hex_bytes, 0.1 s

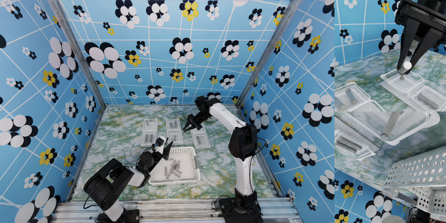R 116 712 481, -67 71 -21, 58 34 -74, 11. L 18 704 394, 61 -1 79, 79 -4 -61, 32. Camera 878, 1 75 66, 100 -1 0

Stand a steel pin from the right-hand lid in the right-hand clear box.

7ED7F581A81B7DB841FFF8147FE83A800800800AB3
